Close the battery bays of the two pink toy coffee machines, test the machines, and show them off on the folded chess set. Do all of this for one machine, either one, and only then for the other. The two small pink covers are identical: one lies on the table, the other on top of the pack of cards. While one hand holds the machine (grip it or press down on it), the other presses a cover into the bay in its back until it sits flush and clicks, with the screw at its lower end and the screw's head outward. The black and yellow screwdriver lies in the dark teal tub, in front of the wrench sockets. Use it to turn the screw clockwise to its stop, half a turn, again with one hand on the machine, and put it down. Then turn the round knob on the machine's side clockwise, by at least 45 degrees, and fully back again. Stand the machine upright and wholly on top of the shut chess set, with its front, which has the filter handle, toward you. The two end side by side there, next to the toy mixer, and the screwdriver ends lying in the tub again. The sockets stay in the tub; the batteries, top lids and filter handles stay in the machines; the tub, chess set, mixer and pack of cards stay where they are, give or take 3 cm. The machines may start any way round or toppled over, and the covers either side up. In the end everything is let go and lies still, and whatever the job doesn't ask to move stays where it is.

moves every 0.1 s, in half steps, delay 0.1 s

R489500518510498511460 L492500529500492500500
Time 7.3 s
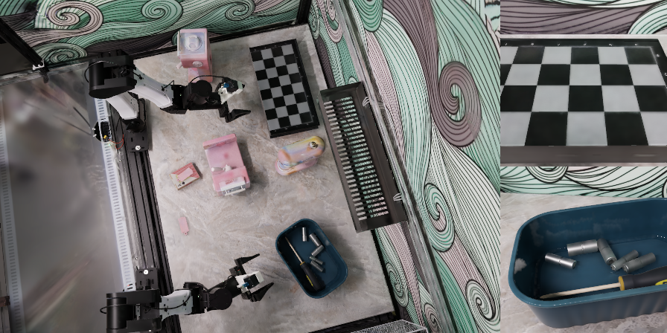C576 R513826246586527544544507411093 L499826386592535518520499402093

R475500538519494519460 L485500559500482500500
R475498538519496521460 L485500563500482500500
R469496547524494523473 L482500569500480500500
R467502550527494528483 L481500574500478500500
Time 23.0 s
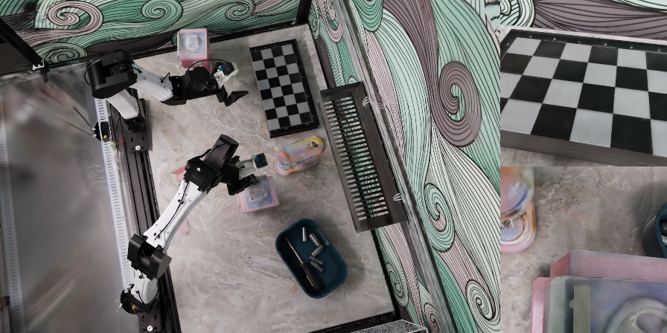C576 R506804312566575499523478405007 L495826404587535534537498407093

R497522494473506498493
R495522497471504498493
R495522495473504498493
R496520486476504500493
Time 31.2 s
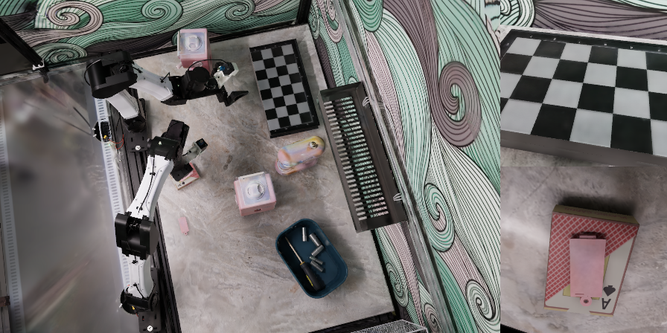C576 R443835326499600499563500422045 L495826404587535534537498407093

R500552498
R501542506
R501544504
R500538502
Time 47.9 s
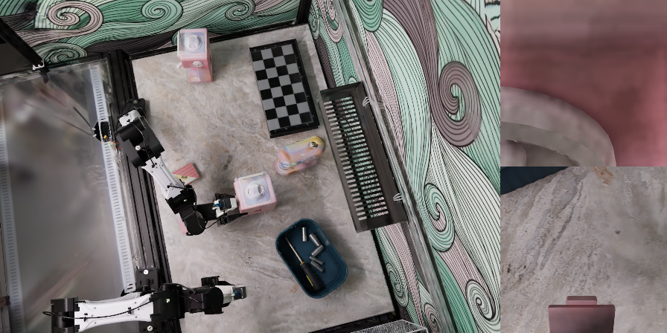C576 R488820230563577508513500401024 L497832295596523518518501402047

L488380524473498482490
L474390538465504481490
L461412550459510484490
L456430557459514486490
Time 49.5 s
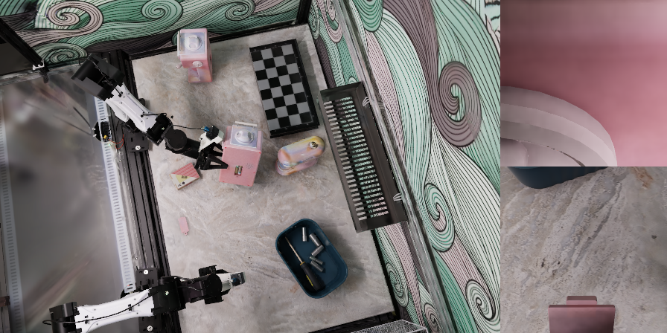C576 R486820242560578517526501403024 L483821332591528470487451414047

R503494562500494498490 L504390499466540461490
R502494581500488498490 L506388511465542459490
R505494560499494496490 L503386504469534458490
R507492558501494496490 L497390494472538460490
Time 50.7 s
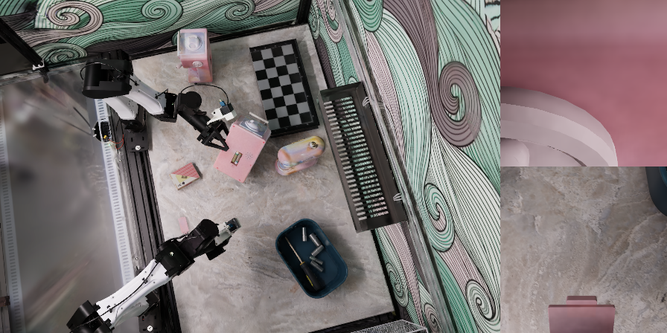C576 R484819275553579531551500414024 L484821343574522437471425441047

R505494572501490496490 L499420482494526458490
R503494587501486496490 L502430486496524458490
R504494568503490495490 L505428491498518458490
R502496568503490495490 L507428493499514456490
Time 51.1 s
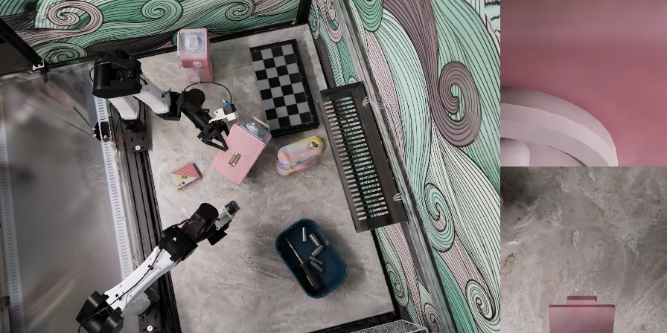C576 R483819289550579536559500419024 L483824343568520430469421447047

R501496575501488496490 L507428491501512455490
R500496593501484496490 L507436491501510455490
R501498573501488496490 L505436491502510457490
R500498569502486498490 L505440491502510457490
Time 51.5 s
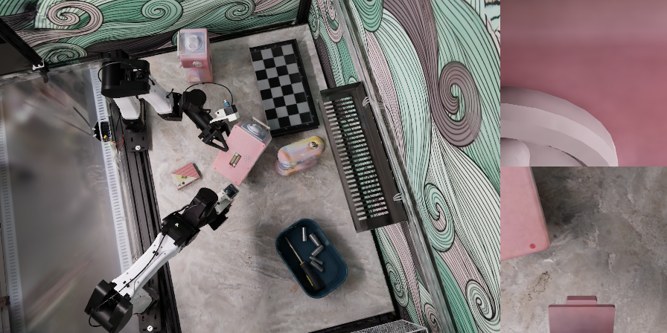C576 R483818301547578541565500424024 L484825343568518429466421448047

R499498575502484498490 L503446491502510459490
R496498594500480498490 L501454492502508461490
R491504574500482498490 L499452492503508465490
R490506568500482500490 L495460495502506471490
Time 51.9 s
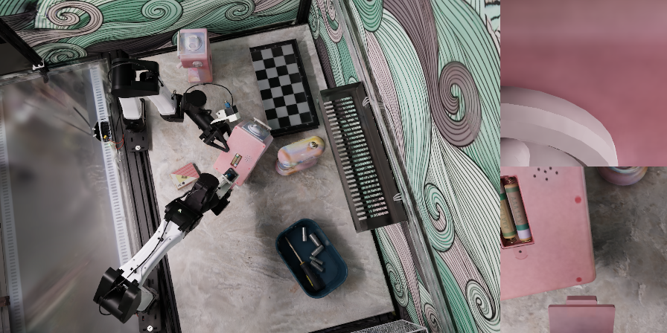C576 R483817313544577545571500430024 L485826342568515428463423449047

R491506560498484500490 L493466493502506475490
R492504566500484500490 L493470495503506479490
R489508558498484500490 L493474495501506482490
R487512545496486501490 L491478495502506484490
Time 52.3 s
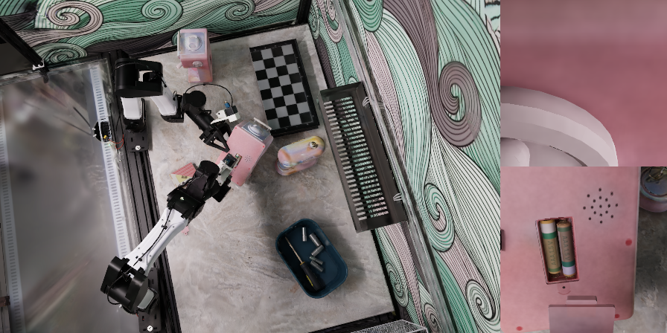C576 R483816322541576549576501435024 L484826342568514428462423449047

R489512536496490501490 L491480495502506486490
R490514526496492501490 L491478493502504486490
R492516515496494503490 L489486494502504490490
R493516507494496503490 L489492496501504492490
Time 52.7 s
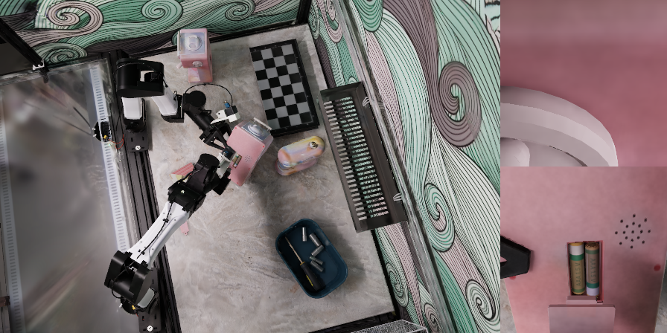C576 R482816326540576551578501438024 L484826342568513428461423449047

R493514505 L487498496501504496490
R495514505 L487502496502504500490
R495516505 L485508494501504504490
R495514505 L485510496
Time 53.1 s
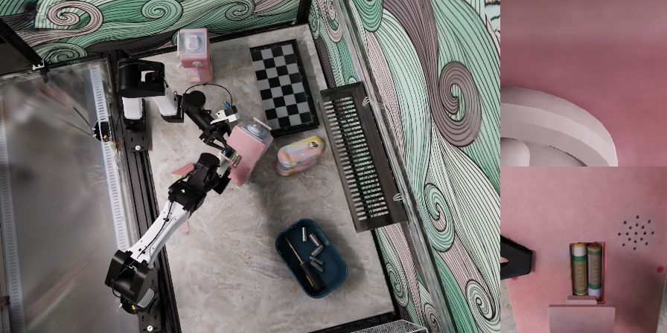C576 R482816326539577551579500438024 L484826343568513428461423449047

R494508503 L485510494
L485510494
L485510494
L485510496
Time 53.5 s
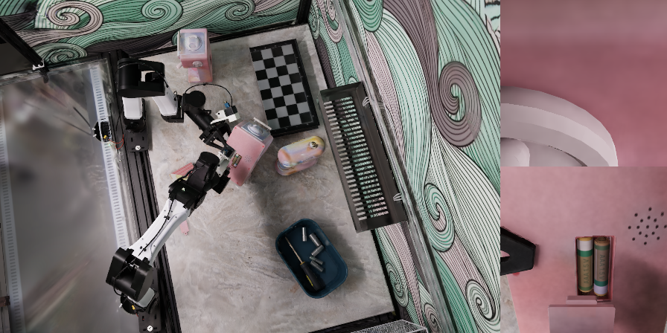C576 R481818326538578550579500439024 L484826343568513428461423449047

L485510494
L485510494
L487508496
L491506495
L493504495
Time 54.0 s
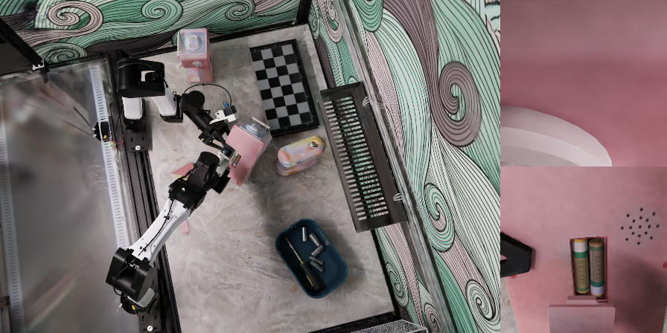C576 R481818326538578550579500439024 L484827343568514428462423449047

L493504495
L493504495
L493504495
L493504495
L493504497
L495504497
L495504497
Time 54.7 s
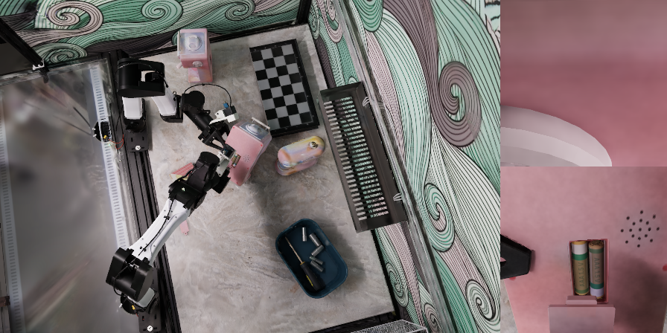C576 R481818326538578550579500439024 L483827343568514428461423449047

L496504499
L496504499
R509510509502498498490 L496504499
R518520513502494498490 L496504499
R521524517502494498490 L496504499
R521526517502494500490 L496504499
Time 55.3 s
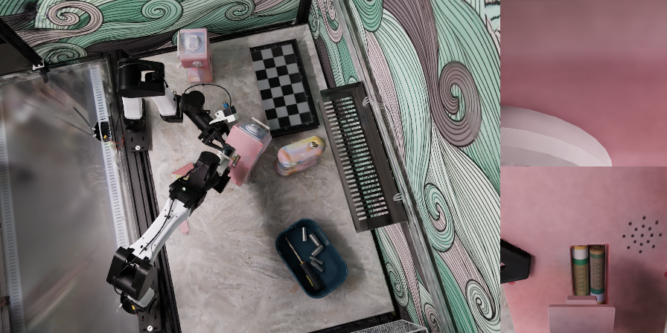C576 R482820328538578550580499441024 L483827343568514427460424449047

R521520517504494499490 L496504499
R523512517506496499490 L496504499
R523508517506496497490 L496504499
R521508515506496499490 L496504499
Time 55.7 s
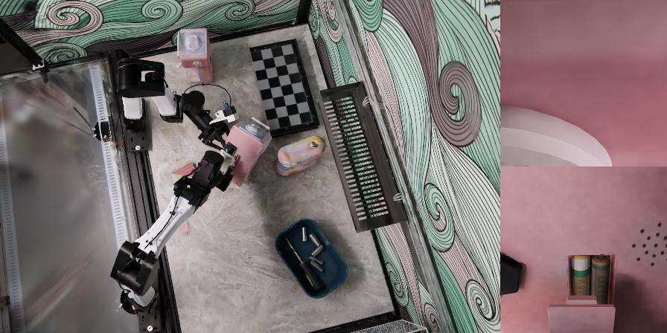C576 R484823329537578550582499442024 L483827343568514427460424449047

R518510513 L496504499
R518512513 L496504499
R516512512 L496504499
R514508510 L496504499
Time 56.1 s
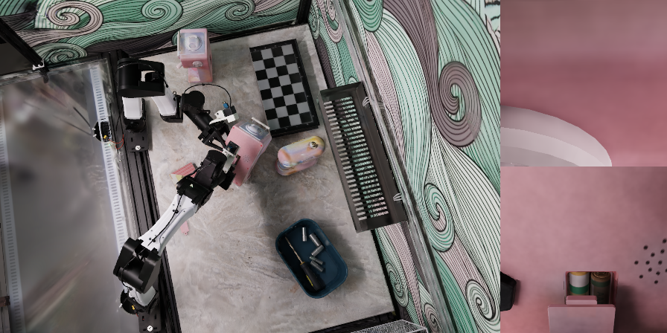C576 R485824331536578551582499443024 L483827343568514427460424449047

R511504506 L496504499
R511500504 L496504499
R511500504 L496504499
R510502502 L496504499
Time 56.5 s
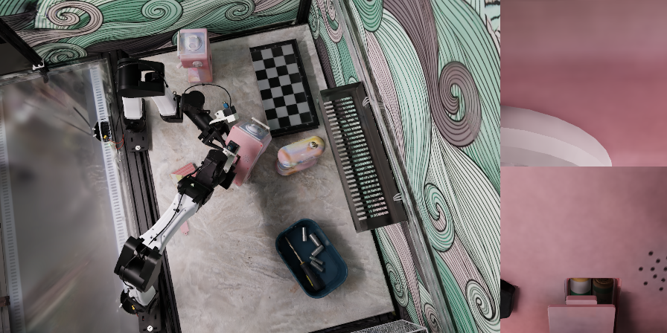C576 R485825331536577552583499444024 L483827343568514427460424449047

R509502503 L496504499
R504502501 L496504499
L496504499
L496504499
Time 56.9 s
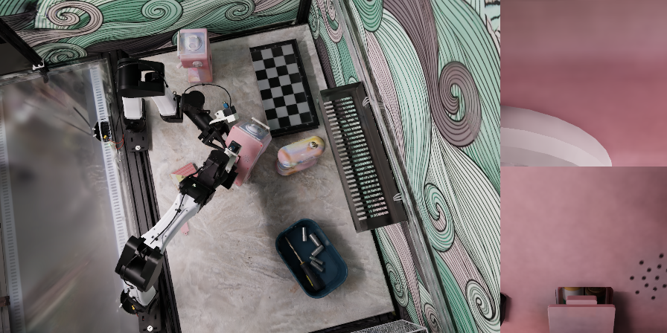C576 R486825332536577553582500443024 L483827343568514427460424449047

L496504499
L496504499
R502504500 L496504499
R504506497500502500490 L496504499
R506508501 L496504499
R507512503 L496504499
R507514505 L496504499
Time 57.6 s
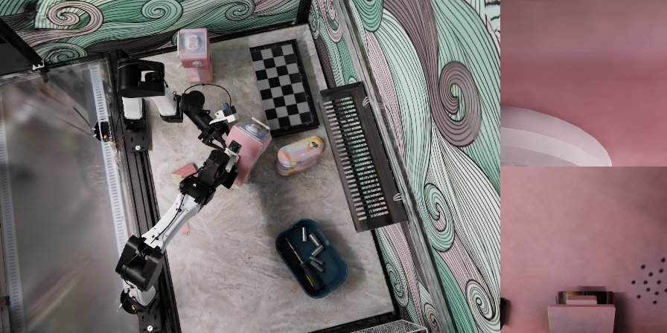C576 R487826332536577553582500443024 L483827343568514427460424449047

R507514505 L496504499
R505508505 L496504499
R503508504 L496504499
R503508504 L496504499
R503508504 L496504499
R503508504 L496504499
R503508504 L496504499
R503508504 L495504497
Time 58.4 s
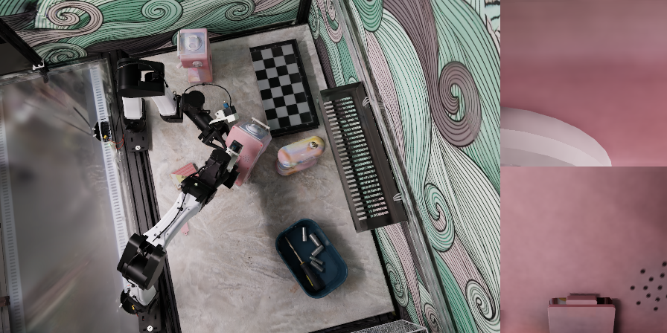C576 R488827333537577553582500443024 L483827343568514428461423449047

R502508502 L495504497
R502508502 L495504497
R502508502 L495504497
R502508502500502500514 L495504497
R502508502500502500512 L495504497
R500508502500502500511 L495504497
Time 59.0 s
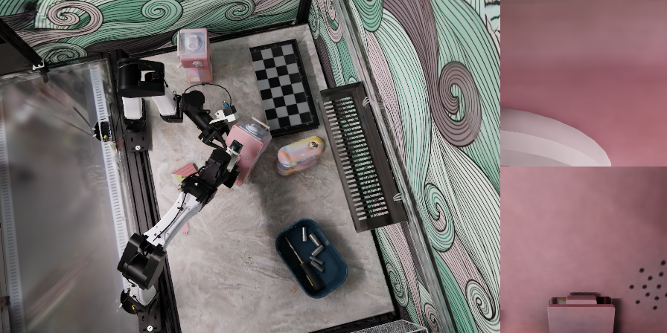C576 R489826332537576552582500442036 L483827343568514428462423449047

R497508505 L495504495
R497508505 L495504495
R497508505 L495504495
R495508505 L495504495
R497506505 L495504495
R491498497 L495504495
R486488490 L495504495
R484476486498498500500 L495504495
R479466483496496501500 L495504495
R479466483 L495504495
R481466485 L495504495
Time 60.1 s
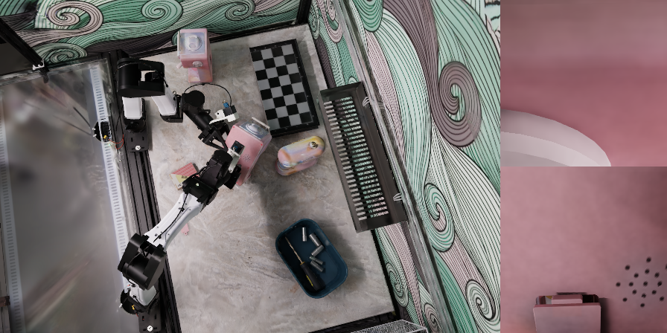C576 R489827332537577552582500442036 L483827343568514428462423449047

R484462488 L495504495
R487460492 L495504497
R487460492 L495504497
R487460492 L495504497
